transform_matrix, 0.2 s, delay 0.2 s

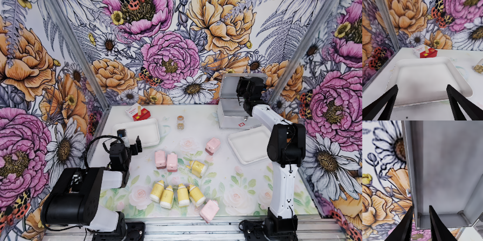R 686 -290 265, 99 -2 -10, -10 1 -99, 31. L 389 323 116, 95 11 -28, 11 -99 -1, 93. Camera -62 58 798, 65 -1 -76, -1 -100 0
right matrix: -0.018 -0.104 0.994 0.686 -1.000 0.006 -0.017 -0.290 -0.005 -0.995 -0.104 0.265; gripper: 0.031
left matrix: 0.276 0.111 0.955 0.389 0.025 -0.994 0.109 0.323 0.961 -0.006 -0.277 0.116; gripper: 0.093

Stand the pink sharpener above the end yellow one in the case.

right matrix: 0.048 -0.043 0.998 0.626 -0.995 -0.095 0.044 -0.279 0.093 -0.995 -0.047 0.288; gripper: 0.089
left matrix: 0.275 0.112 0.955 0.389 0.025 -0.994 0.109 0.323 0.961 -0.006 -0.276 0.116
